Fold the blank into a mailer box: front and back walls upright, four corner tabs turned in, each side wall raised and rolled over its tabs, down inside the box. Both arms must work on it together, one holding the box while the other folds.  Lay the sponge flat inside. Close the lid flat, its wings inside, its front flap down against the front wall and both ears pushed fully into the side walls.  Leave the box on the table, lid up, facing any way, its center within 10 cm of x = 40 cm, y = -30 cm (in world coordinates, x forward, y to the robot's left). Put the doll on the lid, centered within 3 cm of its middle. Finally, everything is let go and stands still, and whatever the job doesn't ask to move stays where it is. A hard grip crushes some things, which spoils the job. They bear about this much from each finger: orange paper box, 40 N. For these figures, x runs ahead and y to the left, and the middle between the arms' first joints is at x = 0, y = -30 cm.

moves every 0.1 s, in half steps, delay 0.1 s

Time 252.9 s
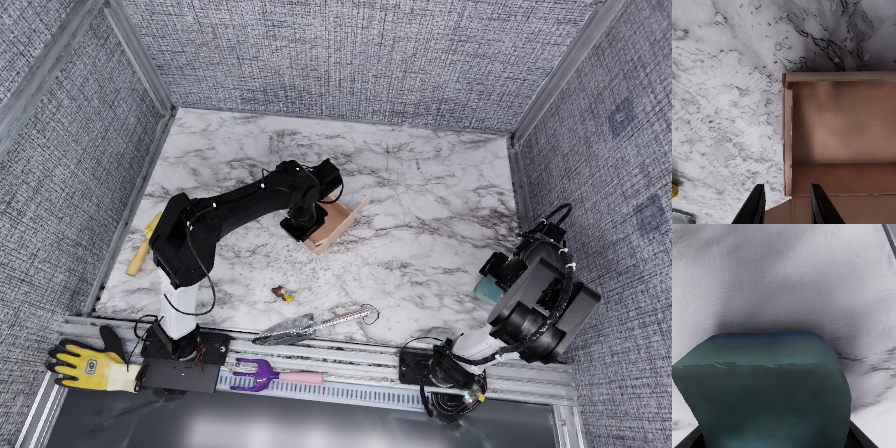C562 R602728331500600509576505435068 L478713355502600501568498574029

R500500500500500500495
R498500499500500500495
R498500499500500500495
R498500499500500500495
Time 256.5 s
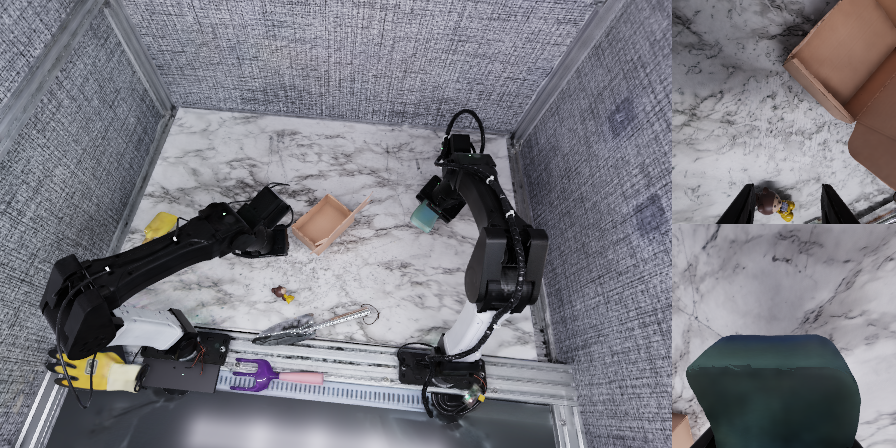C562 R558707375494598518576516437055 L463702342521594528598478499042

R441508558498506506500 L516510493521528517500
R438508559498506506500 L515508495521526517500
R437508557496506505500 L515508495521526519500
R438510555496506505500 L515508495521526519500
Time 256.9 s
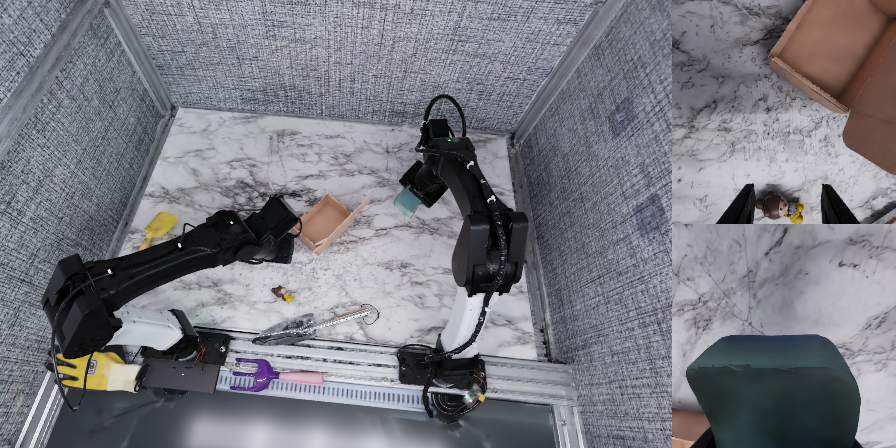C562 R548706385491598520574520436055 L466702341518592534598486484042

R433514549496504505500 L515510495522528520500
R432518542496504505500 L517510496522528520500
R439520536497504503500 L514512497521526519500
R432522531499504504500 L514514497522526520500
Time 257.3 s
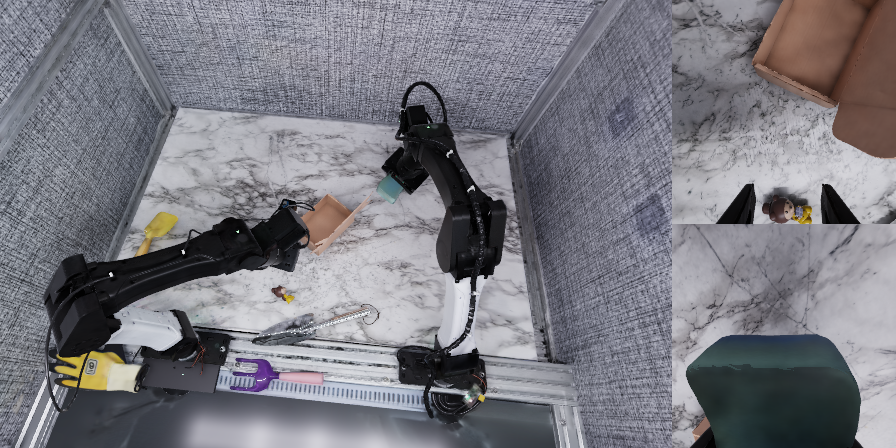C562 R536705394489597522574523436055 L469701339517590540595496470042

R428524530501504503500 L514514497524528522500
R436526526 L515516495520526521500
R431526527502504501500 L517514496522528521500
R430528526503506499500 L519516497524528522500
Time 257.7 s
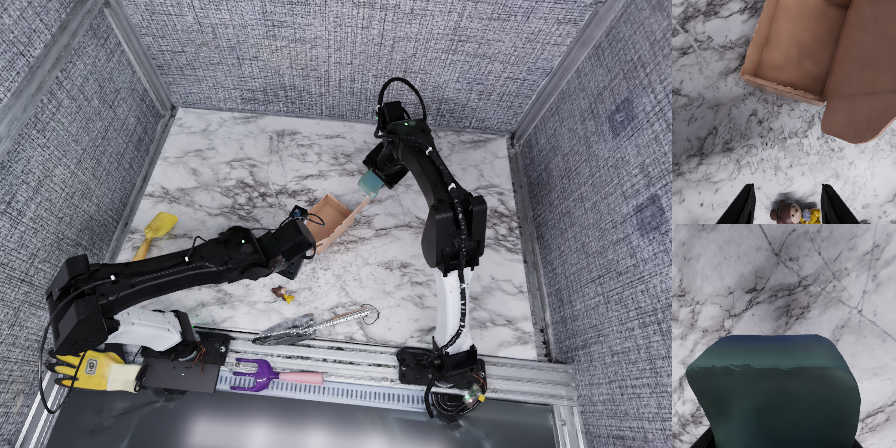C562 R524705398486596524573526437055 L471700338516587547590507457042

R444526521503506499500 L516518498520526521500
R443530503498506495500 L517518496522528521500
R440530489495506491500 L519518495525530525500
R441530470491508490500 L523516492528534526500
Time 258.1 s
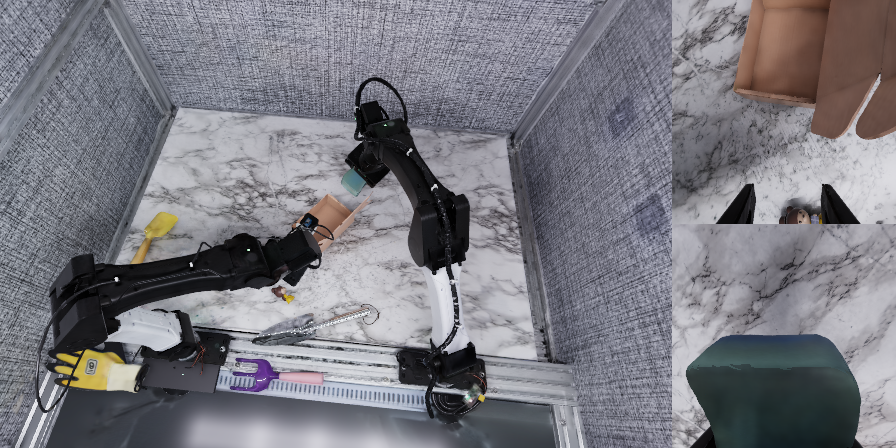C562 R513706399486596525573528437055 L474700336516584553582518446042

R441534449489506489500 L525516491528536526500
R465534452487508489500 L516516498524526522500
R473534449487508489500 L518514498524526520500
R472522446490508487500 L519514497524528522500
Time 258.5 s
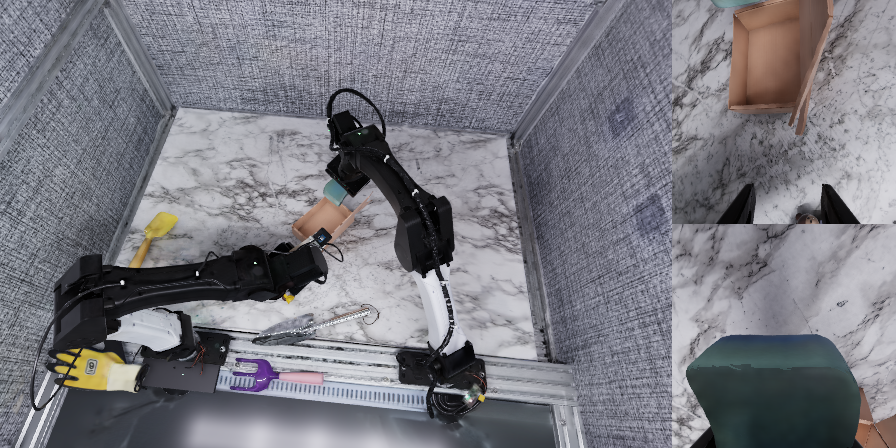C562 R501709392488597521573523436055 L477700334517579559570533436042

R478520453492508488500 L517514496521524519500
R473512449492506488500 L519514495522526520500
R470506450493506491500 L519516497522524520500
R474506451493506491500 L517516494521524519500
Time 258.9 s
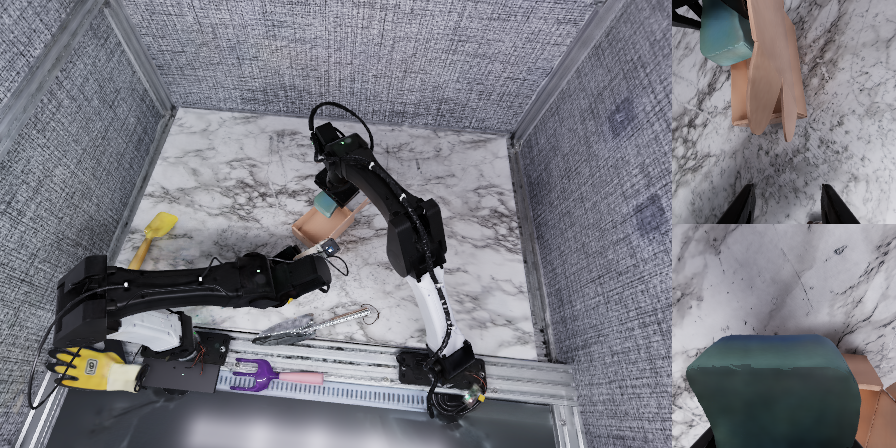C562 R495712384492598517573517434055 L480699333519575564558544431042

R490504466495506491500 L514516497516518515500
R494504472495506491500 L509514499512510509500
R499504476495506491500 L506516500506506507500
R496504477495504490500 L504518500505502504500
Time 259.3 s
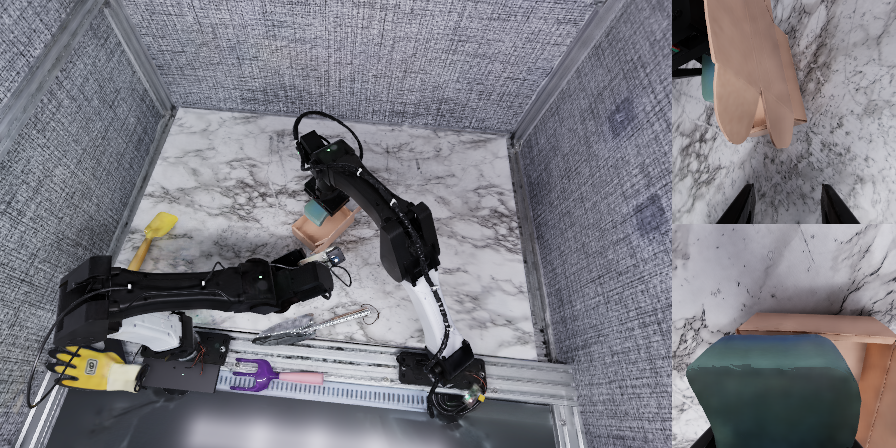C562 R490713378494599514572514432055 L481699333521572567550551430042

R494504478497504492500 L503518499
R492504482498502493500 L503518499
R494506487498502493500 L503516499
R498506488498502493500 L503508499
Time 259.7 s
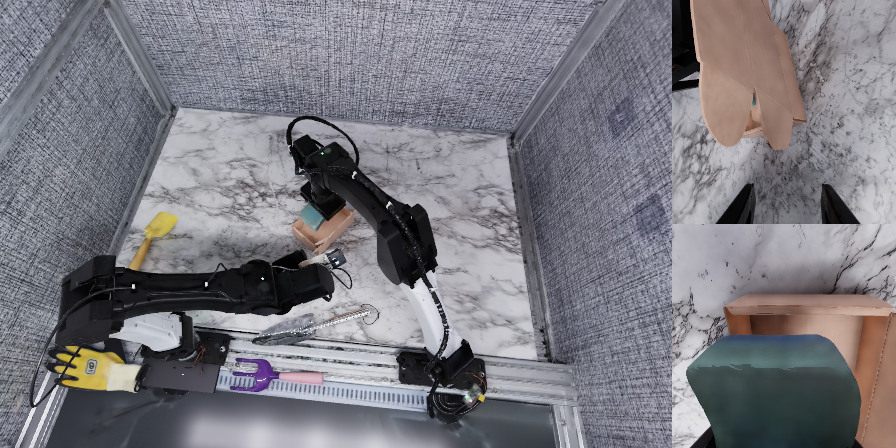C562 R488713375496599512572511432055 L481701333520571567548553430042

R500506489497502492500
R499506491498502493500
R502506494498502493500
R505510498498502493500
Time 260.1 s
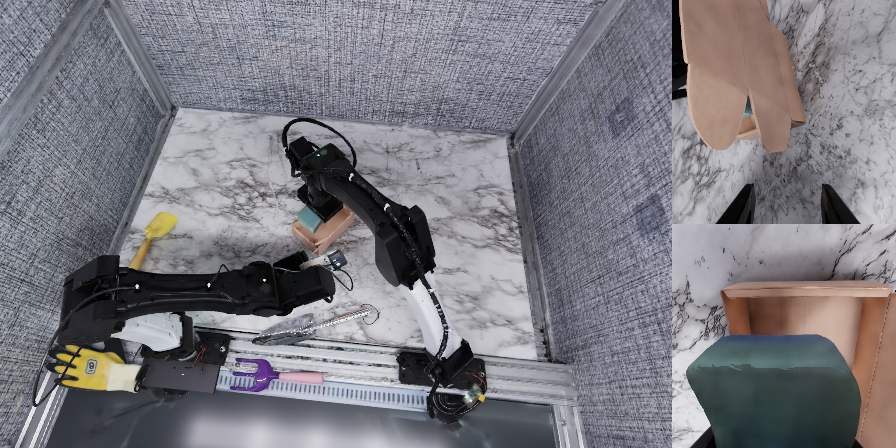C562 R486712373496599511572511431055 L482701333520570568548553431042

R508510501498502493500
R507510503500502494500
R507510503500500494500
R507512503500500494500
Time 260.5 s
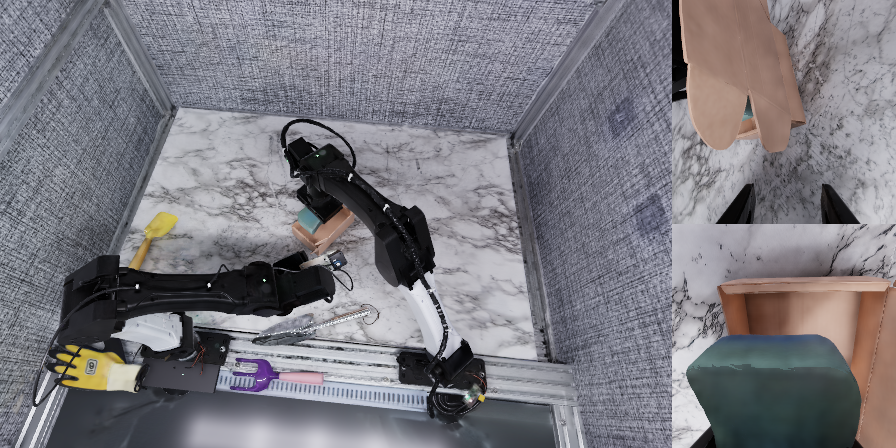C562 R486712372497599511571510431055 L482701333520570568548553431042

R506512502
R504512501
R502512501
R503510499
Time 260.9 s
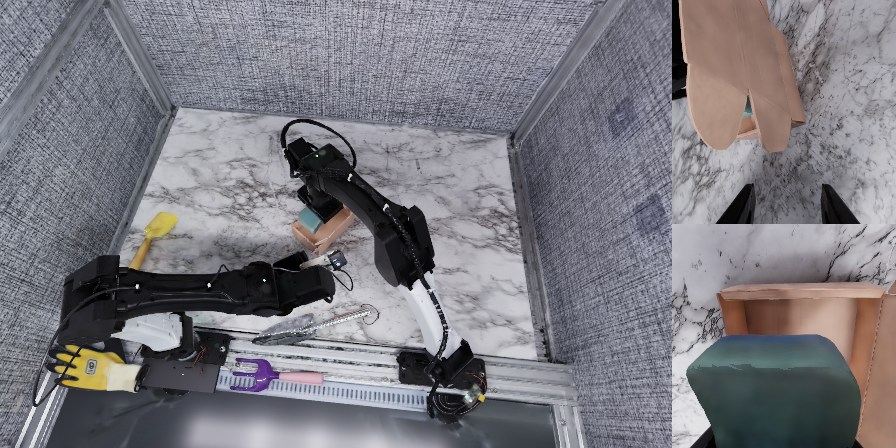C562 R487712373499599512571509431055 L482701333520570568548553431042

R501506498
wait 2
R501510498498500499500
R503520499
R503530499496500499500
R504538500495502496500
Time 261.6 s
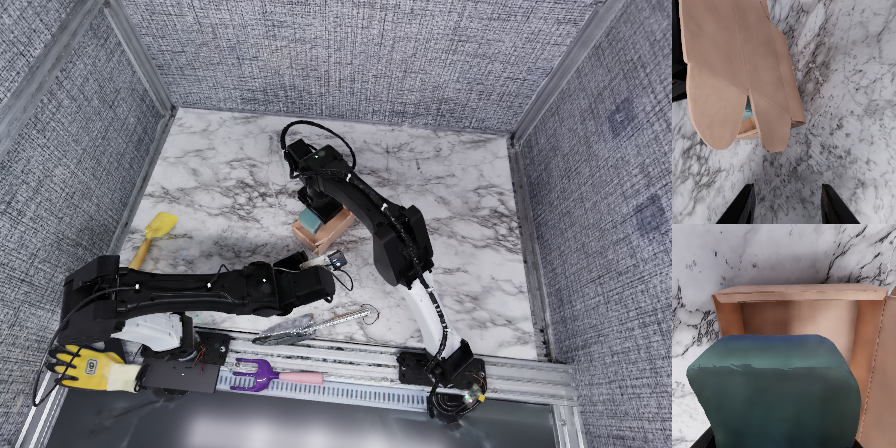C562 R487714373500599511571508430055 L482701333520570568548553431042

R504540500
R504540500
R506536500498502499500
R503530503
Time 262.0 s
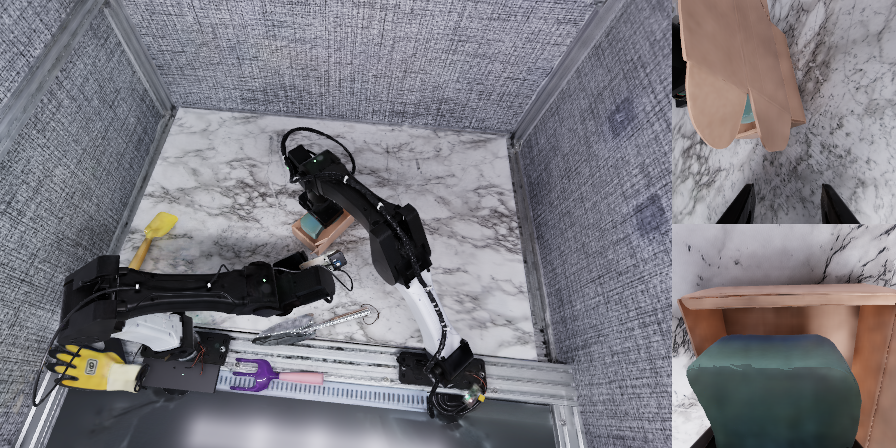C562 R488719372502600508572505430055 L482701333520571568548553431042

R503528503
R504530501
R506530500
R503524503
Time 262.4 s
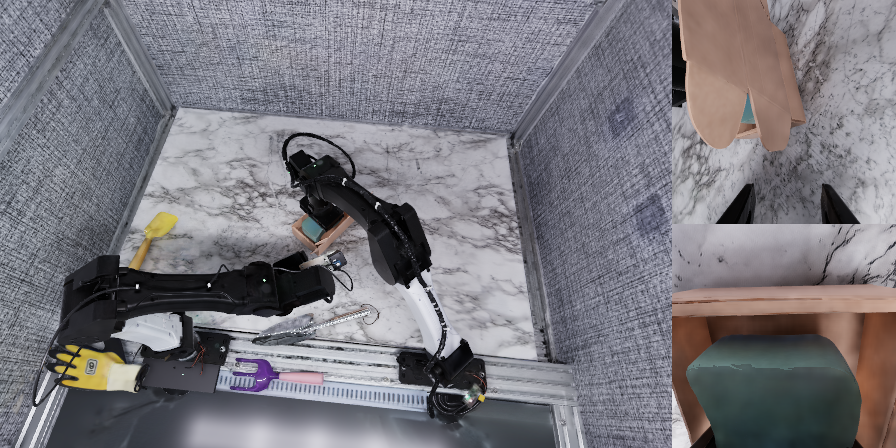C562 R488723371502600508572504430055 L482701333520571568548553431042

R503522503
R503520503
R503514503
R502506505
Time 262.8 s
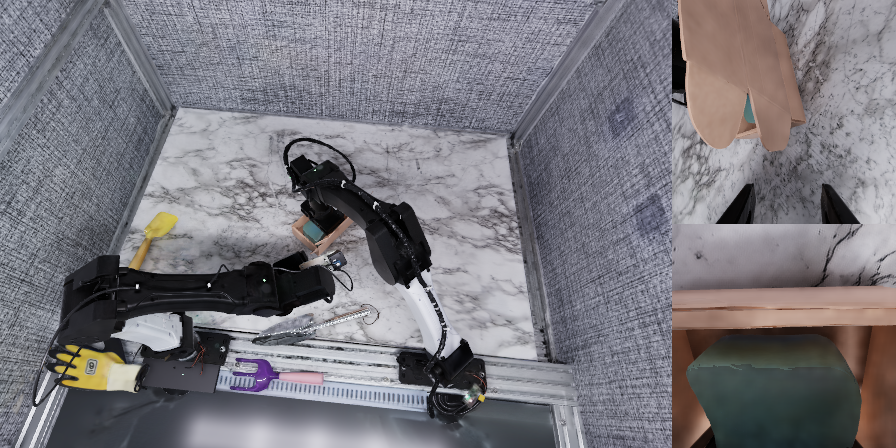C562 R489727371503600508572503430055 L482701333520571568548553431042

R502500505
R502500505
R503500503
R503500503
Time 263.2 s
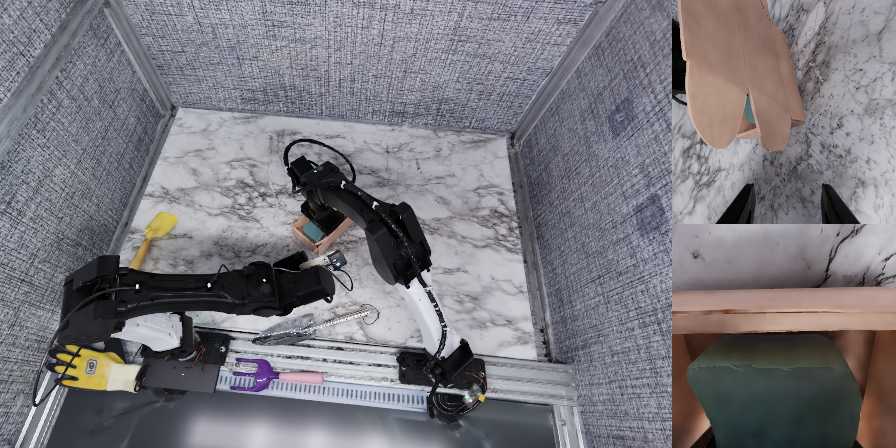C562 R489728371503600508572504430055 L482701333520571568548553431042

R501498503502500501514
R499496502500500500511
R499494502500500500506
R499494502
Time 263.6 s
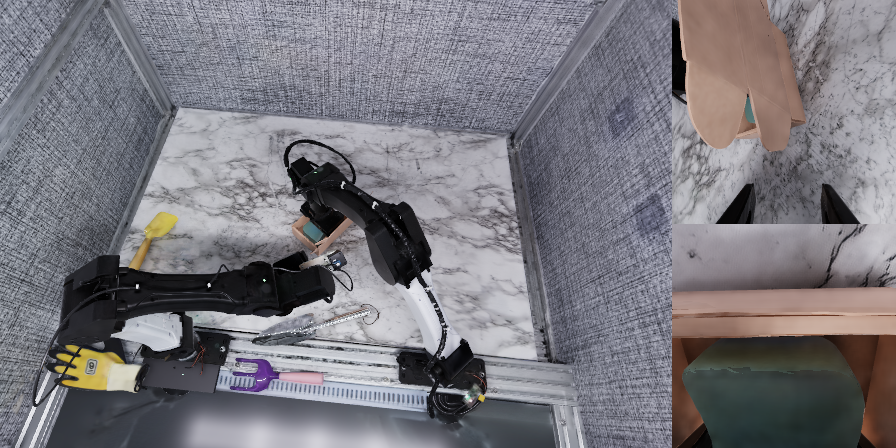C562 R489728371502600508572504430066 L482701333520571568548553431042

R499494502
R498494499
R499494502
R499494502
R500486500
R501482498
R503476497
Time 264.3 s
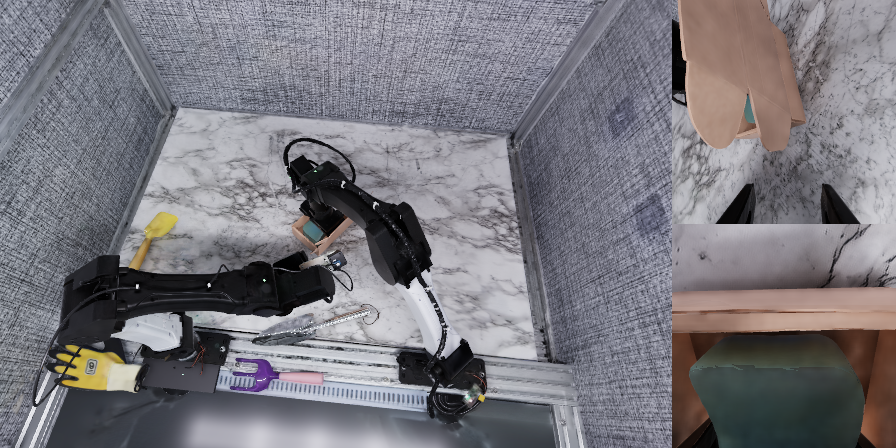C562 R488727371502600508572504430066 L482701333520571568548553431042

R503472497
R503468497
R503462497
R504454501503500503500
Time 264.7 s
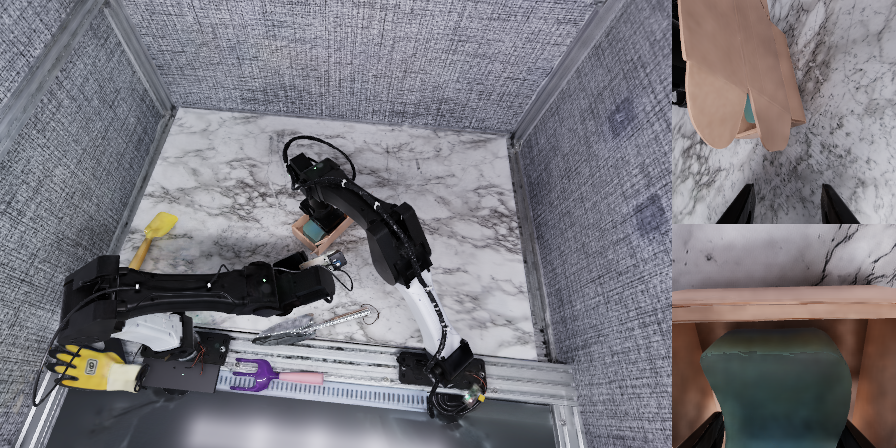C562 R488725371503600508572504430066 L482701333520571568548553431042

R502448505
R508442512504500506500
R511434521506500507500
R530438540511496511495
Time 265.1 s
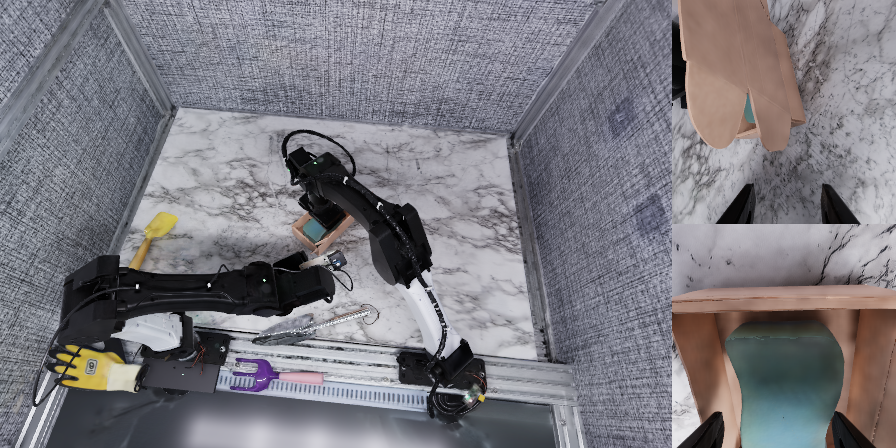C562 R488720372502600509571505430066 L482701333520571568548553431042

R543440554515492512495
R539450550513490511495
R540456557516488515495
R537462558515484517495
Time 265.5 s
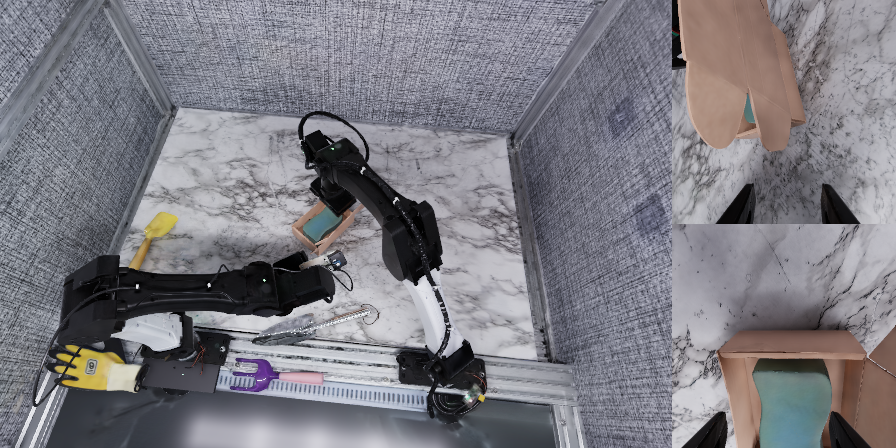C562 R495713380498599514571511430061 L482701333520571568548553431042

R537462560517482517495
R547460561515482523495
R553460555511480528495
R537466538508482524495
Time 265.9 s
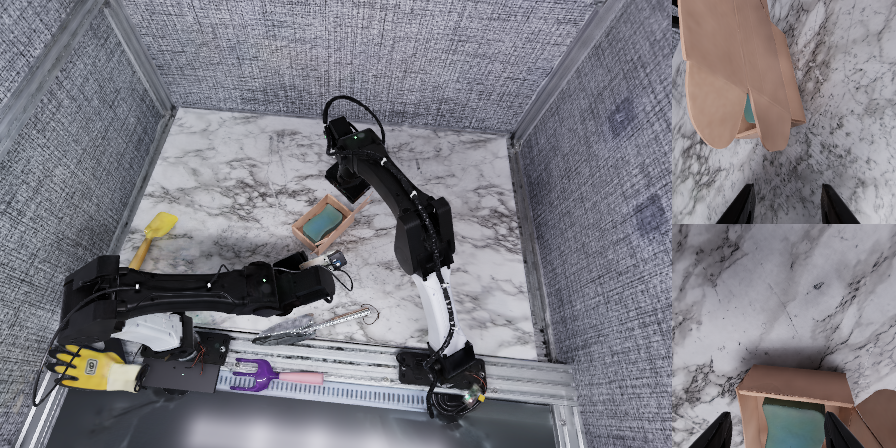C562 R504709389491598518573519434056 L482701333520571568548553431042

R538468530506480528495 L499500504494500493500
R541468522505478532495 L495498507489500489500
R541466510502474533495 L494494509485498483500
R544464502503474531495 L497484514484498476500
